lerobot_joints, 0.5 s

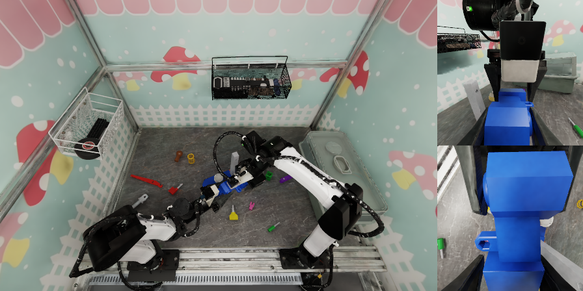R joints 36 97 93 -74 -19 -86, 249 -53 196, -3 37 -93, 83 53 19, 61. L joints -51 80 12 77 8 9, 212 12 214, 52 -84 17, -82 -54 -16, 43. Camera -115 47 883, 63 -1 -78, -1 -100 0
{"right_j1.pos": 36.3, "right_j2.pos": 96.9, "right_j3.pos": 92.9, "right_j4.pos": -74.2, "right_j5.pos": -19.1, "right_j6.pos": -85.7, "right_grip.pos": 66, "left_j1.pos": -50.9, "left_j2.pos": 80.0, "left_j3.pos": 12.2, "left_j4.pos": 77.0, "left_j5.pos": 7.7, "left_j6.pos": 8.5, "left_grip.pos": 46}

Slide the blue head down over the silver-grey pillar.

{"right_j1.pos": 35.0, "right_j2.pos": 96.9, "right_j3.pos": 98.5, "right_j4.pos": -81.2, "right_j5.pos": -19.3, "right_j6.pos": -87.6, "right_grip.pos": 66, "left_j1.pos": -51.0, "left_j2.pos": 80.3, "left_j3.pos": 12.6, "left_j4.pos": 77.7, "left_j5.pos": 8.6, "left_j6.pos": 8.4, "left_grip.pos": 31}
